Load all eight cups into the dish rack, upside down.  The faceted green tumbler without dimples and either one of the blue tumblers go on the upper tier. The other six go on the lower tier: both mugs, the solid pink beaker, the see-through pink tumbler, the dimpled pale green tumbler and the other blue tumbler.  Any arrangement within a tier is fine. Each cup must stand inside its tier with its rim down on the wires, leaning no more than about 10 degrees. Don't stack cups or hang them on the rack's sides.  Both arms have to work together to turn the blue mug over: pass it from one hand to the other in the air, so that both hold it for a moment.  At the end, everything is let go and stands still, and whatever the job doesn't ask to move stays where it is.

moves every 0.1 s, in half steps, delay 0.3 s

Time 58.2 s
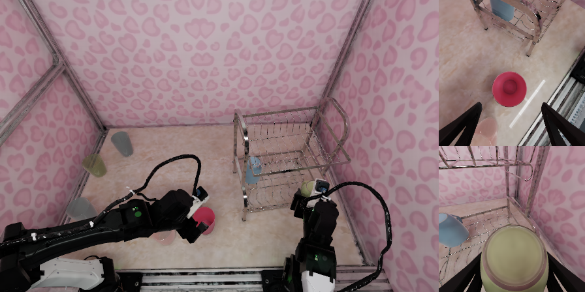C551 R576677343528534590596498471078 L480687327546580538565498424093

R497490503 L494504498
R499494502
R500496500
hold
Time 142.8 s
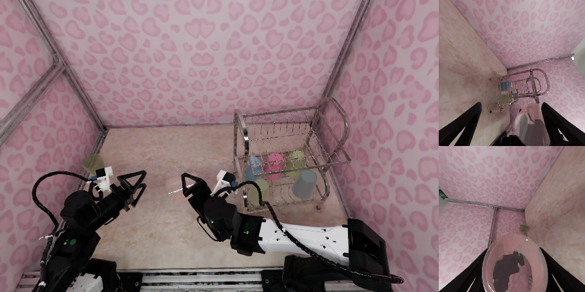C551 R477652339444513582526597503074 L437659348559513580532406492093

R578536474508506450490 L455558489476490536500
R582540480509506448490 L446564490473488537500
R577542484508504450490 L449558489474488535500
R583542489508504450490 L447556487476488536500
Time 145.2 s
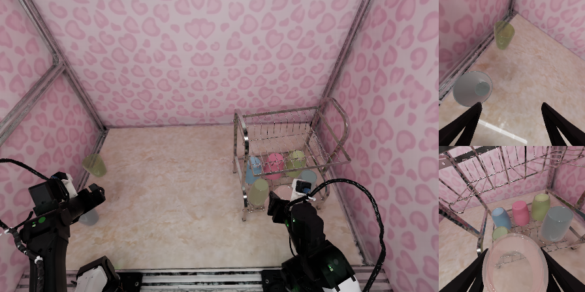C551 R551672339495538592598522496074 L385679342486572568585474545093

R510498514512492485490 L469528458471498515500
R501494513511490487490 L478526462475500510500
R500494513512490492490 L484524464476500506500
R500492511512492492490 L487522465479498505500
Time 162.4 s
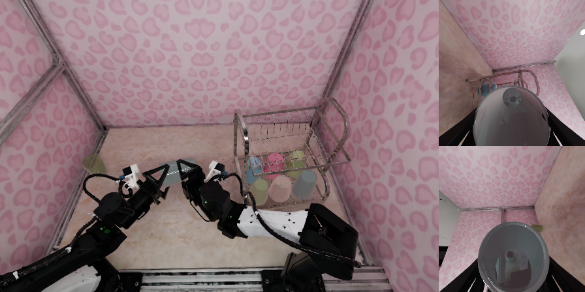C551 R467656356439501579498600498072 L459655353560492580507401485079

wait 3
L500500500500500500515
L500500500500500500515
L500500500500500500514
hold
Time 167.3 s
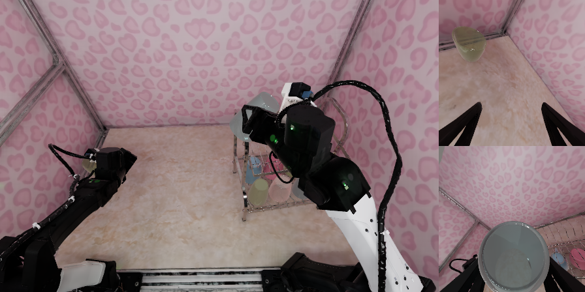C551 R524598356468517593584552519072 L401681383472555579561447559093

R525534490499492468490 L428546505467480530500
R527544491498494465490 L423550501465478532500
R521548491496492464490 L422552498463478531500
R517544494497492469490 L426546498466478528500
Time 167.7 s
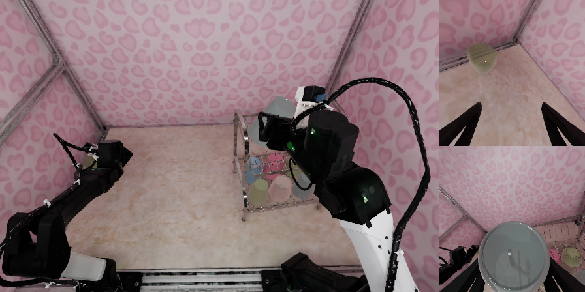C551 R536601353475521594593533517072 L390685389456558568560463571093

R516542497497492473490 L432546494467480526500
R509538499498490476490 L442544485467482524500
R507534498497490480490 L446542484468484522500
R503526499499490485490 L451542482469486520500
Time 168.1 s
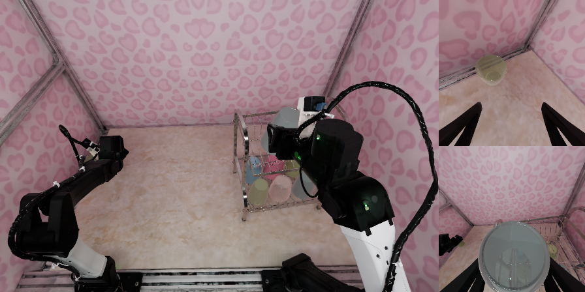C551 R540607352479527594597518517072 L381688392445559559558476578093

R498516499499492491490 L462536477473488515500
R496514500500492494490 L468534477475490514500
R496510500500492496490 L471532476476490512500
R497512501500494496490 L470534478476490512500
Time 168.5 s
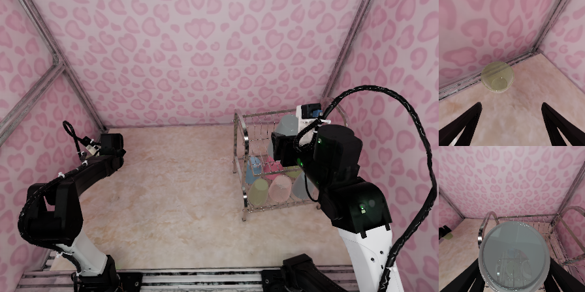C551 R544613352481531593598507517072 L375691394437558552555485582093

R497510501501494496490 L470536478474490512500
R496512500501494496490 L470536478475490510500
R497510501501496498490 L472536477475490510500
R495500502 L476534474478492509500
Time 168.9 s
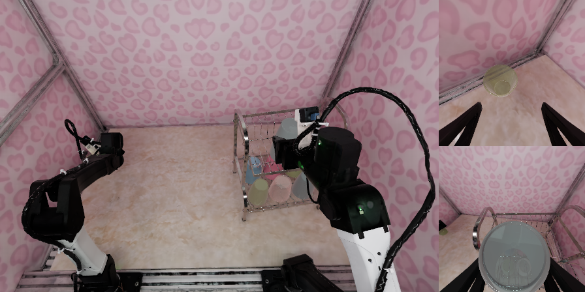C551 R545616352482533593598502518072 L373692395434557549553490584093

R492494504503496503490 L483532472478494507500
R490492503502496505490 L485530471481494506500
R490494503502496505490 L487530472481494506500
R490492503502496505490 L487530472481494506500
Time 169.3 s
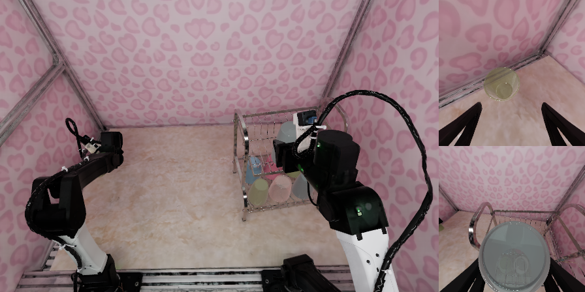C551 R546619352483535592598498519072 L371693396432557546552493585093

R490492503502496505490 L487530472481494506500
R492494504502496505490 L488528474483494504500
R494494504502498505490 L493524480486496503500
R497494503 L497516486491498501500
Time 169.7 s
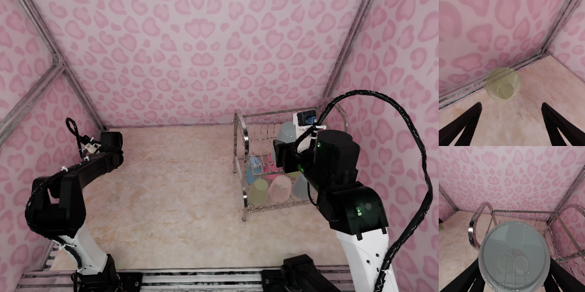C551 R546619352483535592598498519072 L370693395431557544551496586093

R499494504 L499508491
R499494504 L500504496
R501496503 L501504498
hold
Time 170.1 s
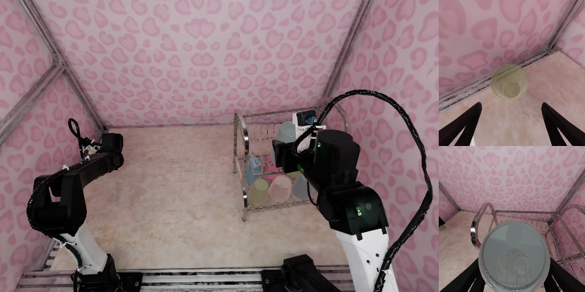C551 R545618352481534592598499521072 L369696392429558540550502587093

hold
hold
hold
hold
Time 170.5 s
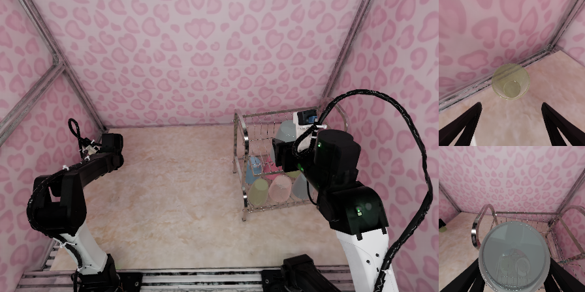C551 R545618352481533592598500520072 L369696392429559539550502587093

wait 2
R496504528499498497490 L488504508
R493508559 L477510517
R493506553 L478510518
R490512567 L478510526
R489512569501494496490 L479502533509506499500
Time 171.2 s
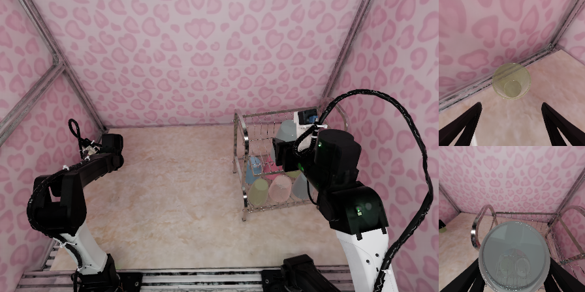C551 R545617354481533593598500520072 L367697392429559538549503587093

R491508569503496497490 L477500538511506498500
R489528569503496497490 L474504541511506498500
R486542561503496497490 L478508541510506497500
R488546549503496497490 L480506542510506497500
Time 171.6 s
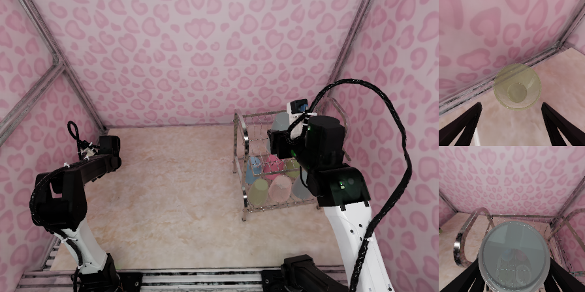C551 R544621364481536591598501520072 L363701392428559536548506588093

R492532538505496498490 L485496539510506497500
R495522524508498496490 L488488538511506498500
R497520514508498496490 L490486537511506498500
R496520505505498498490 L491488535511506498500
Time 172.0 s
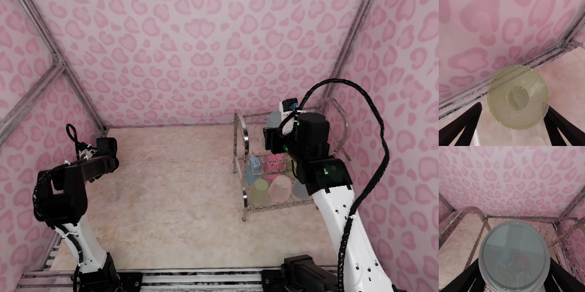C551 R542629373481538590598501521072 L359705394428560535548507588093

R498514499505498498490 L494488534511506498500
R498506495507498498490 L494488534511506498500
R498504493507498498490 L494486532511504498500
R500504494507498498490 L494486532511504498500
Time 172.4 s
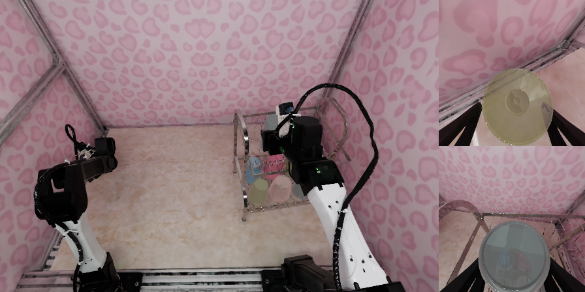C551 R542635376481538590598500521072 L357707395428560535548507588093

R500506496505498498490 L494486532511504498500
R500504496 L496486533511504498500
R498504495 L497484531511504498500
R498502493 L500482530511506498500
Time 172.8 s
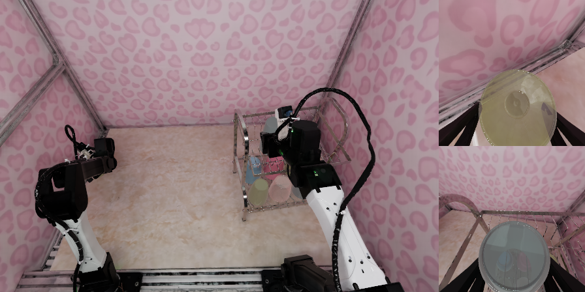C551 R542637376480537591598500521072 L356708395428559535548507588093

R500502494 L500480528511506498500
R498504493 L500480528511506498500
R498504493 L501480526510504497500
R498502493 L502482524510504497500
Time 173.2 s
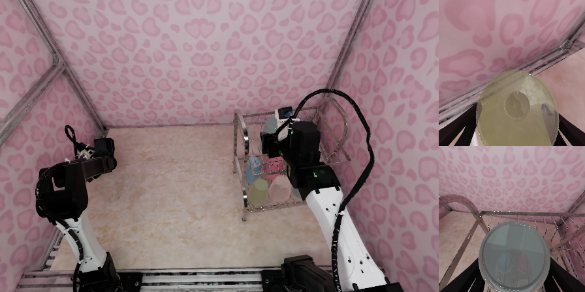C551 R542637377480535591598500521072 L355708396428559535548507588093

R500502496 L502486518507502498500
R501502498 L502498507
R501504498
R501502498
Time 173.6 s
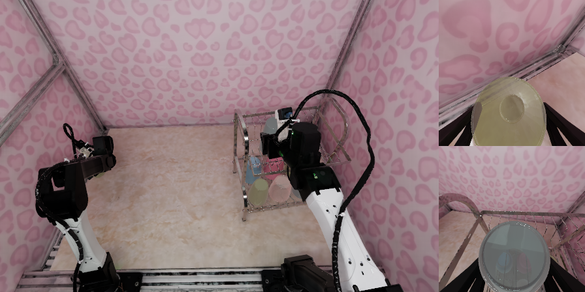C551 R542637376480535592598499521072 L355706399429558539549503587093

R499502497
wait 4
R501502498500500500514 L500500500500500500460
R500502500500500500513 L500500500500500500460
R500502500500500500512 L501500498500500500460
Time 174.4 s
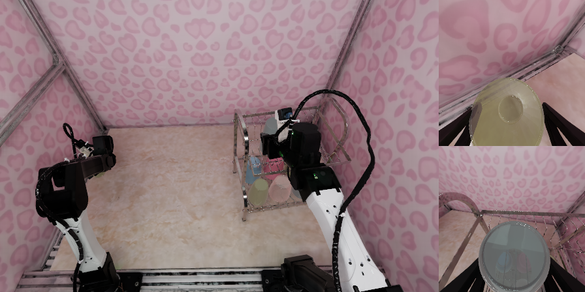C551 R542637376480535592598499522072 L355706399429558539550502587093

R499504502 L501500498500500500460
R499506502 L501500498500500500460
R499506502
R502490488 L501490498
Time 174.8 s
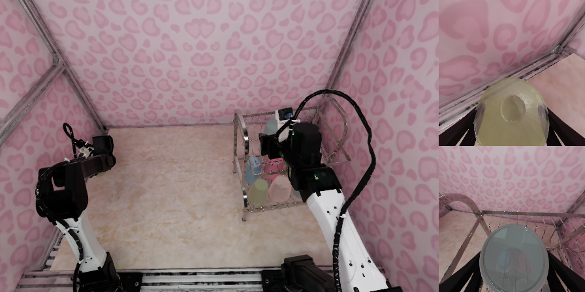C551 R542637376480535592598499522084 L355706399429558539550502587083

R507474475 L502480501
R512466447 L513456499503502497490
R516458425 L524434498508502495490
R518460423 L529424498510504495490
R519466420 L545410493518504492490
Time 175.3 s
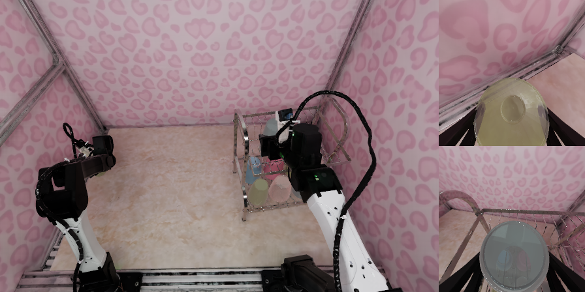C551 R542637374480536591598499522084 L356706399429559539550502587083

R517476421496502500500 L564408494523508489490
R517480415494502500500 L577412488526508486490
R512484434 L563436485522506487490
R500478444493502508500 L566460473519506484490
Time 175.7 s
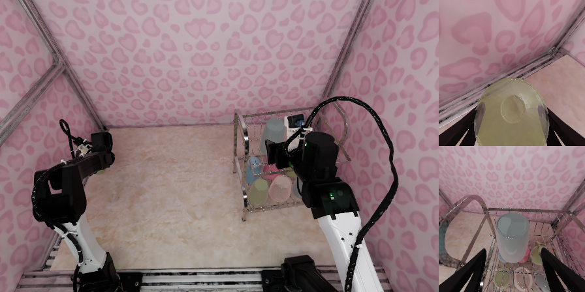C551 R545631362480533592598499521084 L359699399432560542551498586083

R485474454492502514500 L572474467518508481490
R476466455490502520500 L582474463519510477490
R465474463489502528500 L592464464526512476490
R462480475487502534500 L592458466529512475490
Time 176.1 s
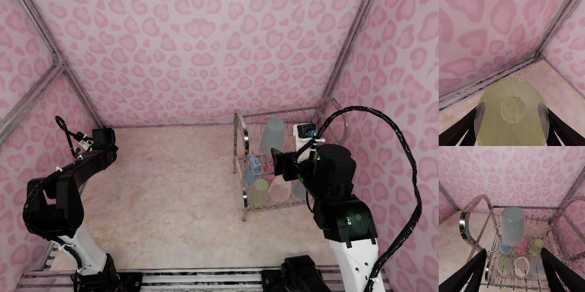C551 R546626351480532593598500521084 L369690398437558551554485583083

R463490486487504536500 L587464467529510475490
R460492493484504537500 L587466468529510475490
R452488497486504537500 L587466468530510473490
R452488501487504536500 L581466471529510475490
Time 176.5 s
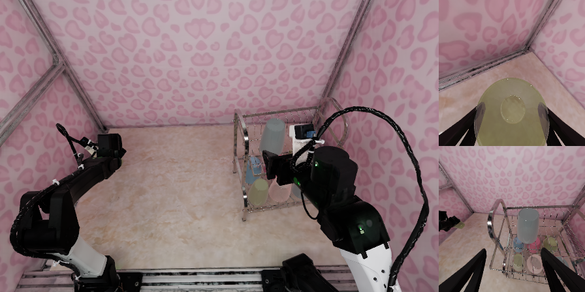C551 R538622345470531590595513527084 L382687393447559561557471577083

R447490504486506537500 L581460471532510471490
R444486507487508540500 L583458472534512472490
R446482507492508540500 L576462473531510473490
R440482512493508542500 L579460472532512471490
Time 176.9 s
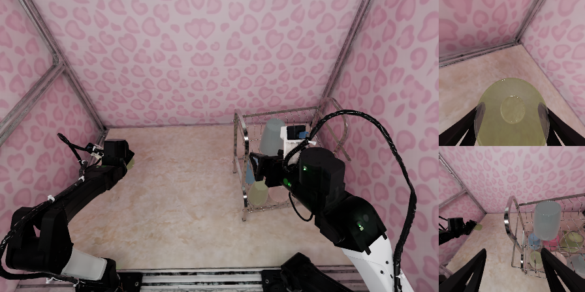C551 R528622342460533585590532530084 L397683387459557571556455569083

R436486512492510544500 L579458472533512470490
R437492513492508540500 L571460471532510471490
R430500514489508541500 L572456474532512471490
R426504515488510543500 L574454472533512470490
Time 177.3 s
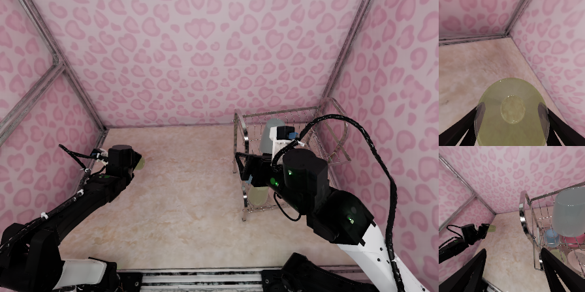C551 R518622341453531582583547530084 L408680383469553579555442561083

R430502510491510541500 L567456474532510471490
R427508511490510543500 L568454472533512470490
R429512514489512545500 L567450470533510470490
R437510515492512544500 L560452471530508471490
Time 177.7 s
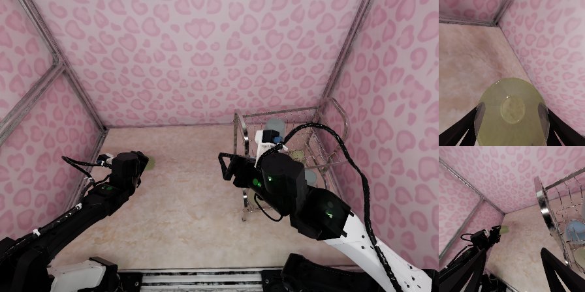C551 R504625341446529579572564526084 L421676378484546587550428547083

R437514513491512546500 L561446469533510470490
R436518512490510550500 L559444467534508468490
R445516511491510546500 L551450468530508471490
R445524511491510548500 L552444464530508466490
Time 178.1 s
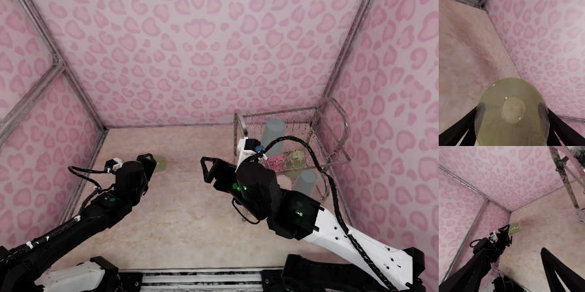C551 R494631341443526578563575520084 L431673374495539592545419537083

R448526508492510550500 L552442460529508464490
R457522507492508544500 L544446463527508467490
R461528507491508548500 L544446457527510463490
R468526505490508550500 L538448456525508462490
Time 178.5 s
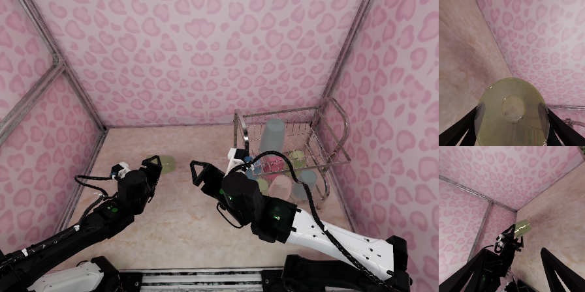C551 R485638342441521578548586514084 L442669368507529595537411525083

R473526503491506546500 L536450456522508464490
R480524501493506542500 L529450462520508465490
R487514501494506538500 L519454467519504467490
R491510501496506535500 L516460468516504470490
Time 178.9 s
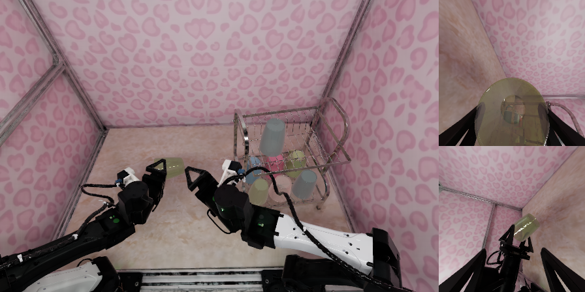C551 R479649342439515578531595506084 L452664361519518596525404513083

R493508502495504530500 L513464471514504473490
R495504502498504523500 L506466479512502479490
R496504500497504518500 L501470481511502481490
R496506500498504516500 L501472481510502480490
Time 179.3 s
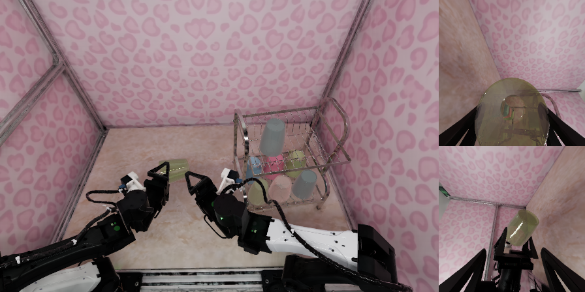C551 R478653341438509578518598503084 L456661357524512596516402508083

R498514499496504516500 L503476480509502482490
R498518499497504514500 L505476481509504482490
R498518499497502514500 L503478480509504482490
R498510499498502512500 L500480483508502484490
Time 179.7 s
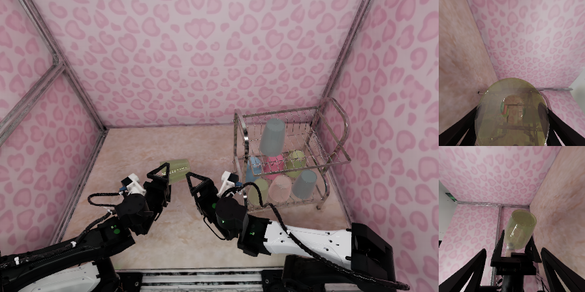C551 R477654341438505578509600501084 L457659354526508596510401505083

R497504501499502508500 L499480487508502486490
R497500501500502506500 L495480490507500488490
L495482492506500489490
R497506501 L495484492505500491490
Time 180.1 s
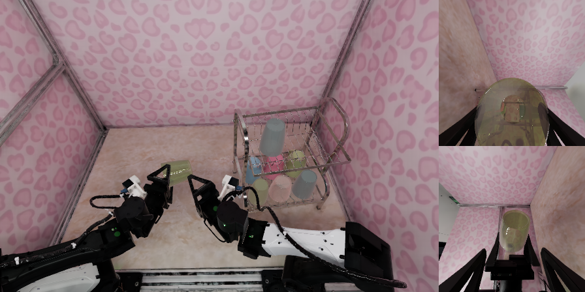C551 R478656341438503578504600499084 L458658353528505596507400503083

R497508501 L496484492505502491490
R497508501 L496486494504502491490
R500504500 L497492497502500494490
hold
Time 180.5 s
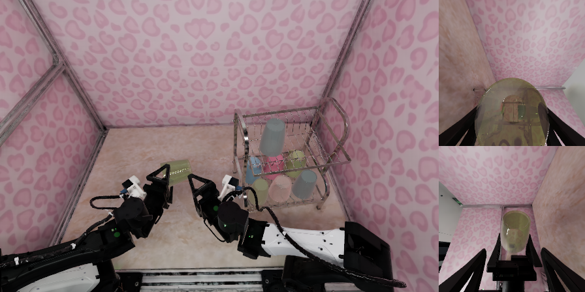C551 R477656341438501579501600499084 L458656352528503596504400502083

hold
hold
hold
hold
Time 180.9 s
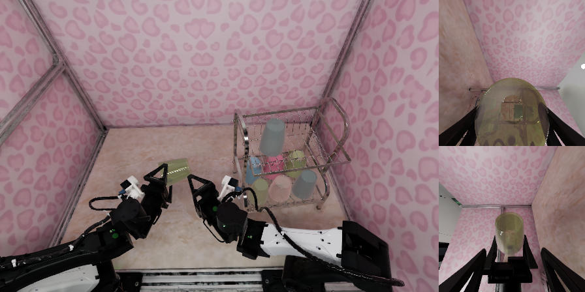C551 R477656341439502579502600499084 L458655352528501596501400501083

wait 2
R483496523500498500509
R468492546500498500509
R455488558500496500505
R464472544500494504500
R466464532503492510500
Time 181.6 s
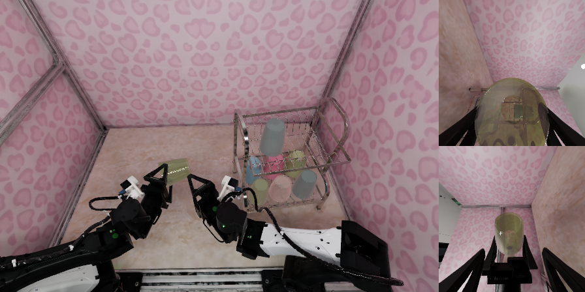C551 R476659343439504579504600498093 L458655352528501596501400501083

R470466527503494510500
R468474533504496508500
R472478530502496505500
R476476525502496505500
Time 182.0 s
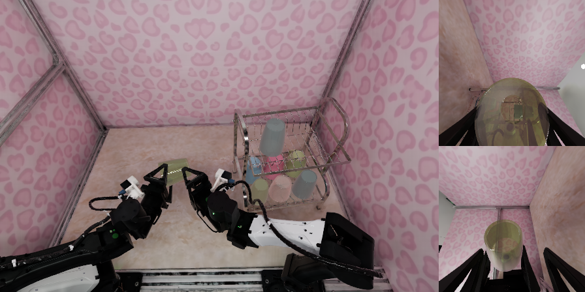C551 R471658350439505579504600497093 L458655352528501596501400501083

R481478523502496505500 L504500500
R481480521 L504500500
R481480521 L505500498
R481480523 L505498498
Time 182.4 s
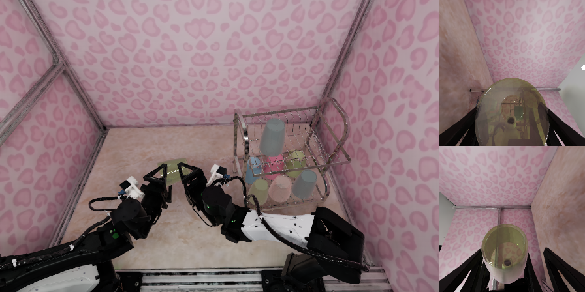C551 R468658353438504578504600497093 L457655352526501596502400501083

R484480520 L503498499
R488480515 L503498499
R492480510
R493480508
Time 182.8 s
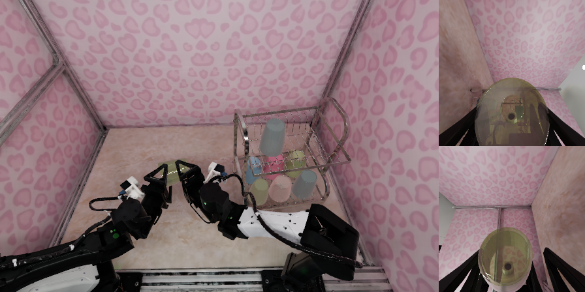C551 R466658355438504578503600498093 L457656352527502596502400501083

R493480508
R493480508
R495484509
R496492505
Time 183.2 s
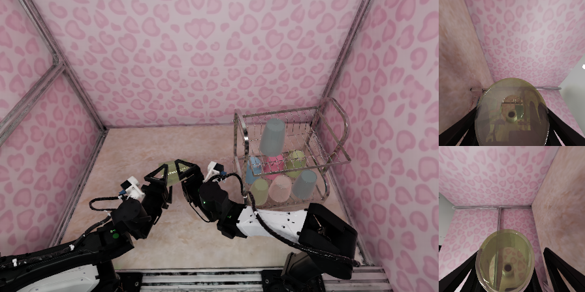C551 R466658355438504578503600498093 L458656352527502596502400501083

hold
hold
hold
hold
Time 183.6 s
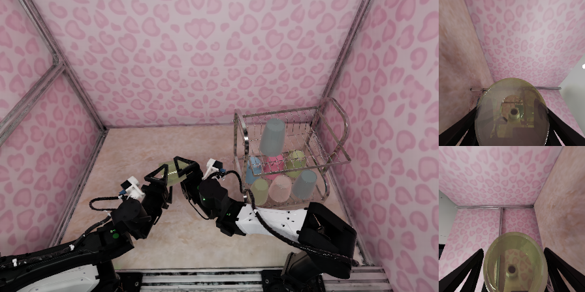C551 R465656356437502578501600498093 L458656352528502596502400501083

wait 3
R502500501500500500460
R500500500500500500460
R500502500501500498460
R500500500500500500460
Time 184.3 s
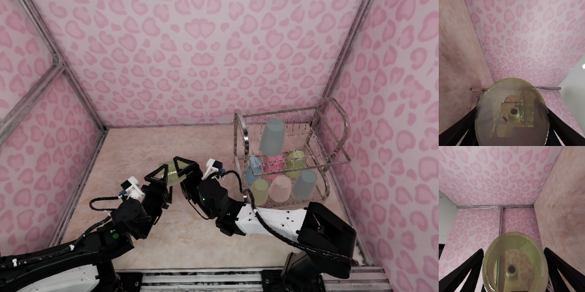C551 R465656356437502577501600498084 L458656352528502596502400501083

R500500500500500500460
hold
hold
hold
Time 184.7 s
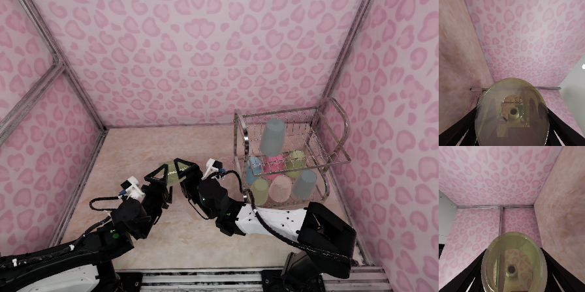C551 R465656356437502577501600498075 L458656352528502596502400501083

hold
L500498500500500500514
L500498500500500500511
L500498500500500500510
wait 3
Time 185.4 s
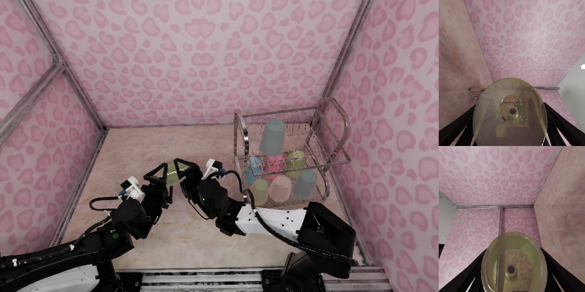C551 R465656356437502577502600498075 L458655352528501596501400501092

L498502493
L497502486
L492504471
L487506461
R504474501504502491490 L480510450
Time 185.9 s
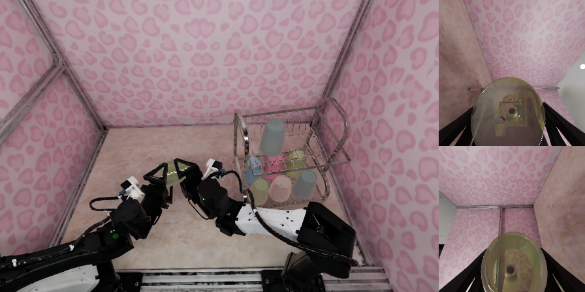C551 R465656356437502577501600498075 L458654351528500596501400500092

R505450504506504483490 L474514445498496506500
R512426502512506474490 L470518467498494512500
R523402500514506473490 L464528493495492524500
R529408496514506475490 L469536510495490530500
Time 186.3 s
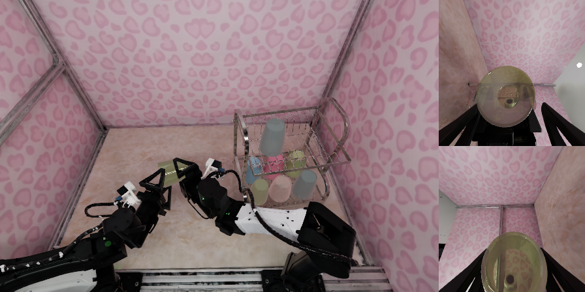C551 R464654357436504577504600498075 L457651342531498595496400499093

R536416494512506474490 L476540519494492534500
R543430495511506470490 L483534523494496532500
R547432494511508466490 L481528527495498530500
R543446495510506474490 L491522518495502526500
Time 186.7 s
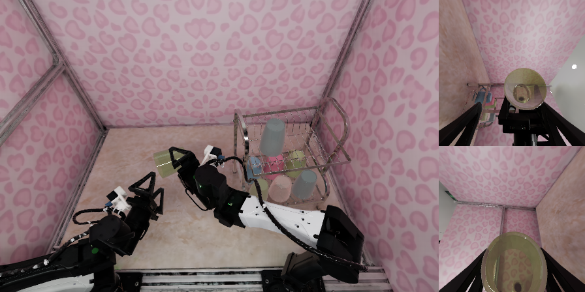C551 R465640357438504578512599505075 L452650340528498596498400498093

R550442491509506476490 L494516515495506524500
R558444488510506474490 L494510517496506522500
R567432487511506472490 L488506521496504522500
R558440488510506478490 L494506515497506520500
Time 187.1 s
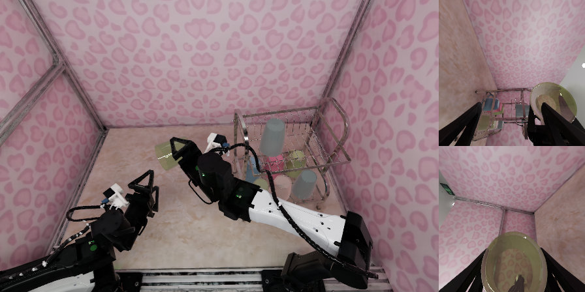C551 R470629357440508579525596510075 L448654344525502597509400500093

R565442486510506478490 L493506512497506520500
R568452485510506474490 L489508513497506520500
R577450484509506469490 L483506517497506520500
R565456486508506478490 L489504513496506518500
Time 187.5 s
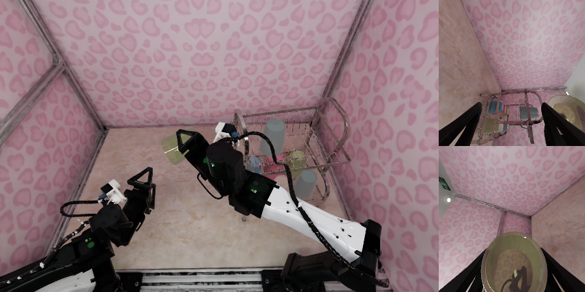C551 R477620356442509581534593514075 L446654347524505597515401501093

R569456481508504478490 L489504511496506518500
R574464479509504476490 L489504511495508519500
R583462478509506471490 L481506512495506519500
R568468479508504478490 L486504508496506518500
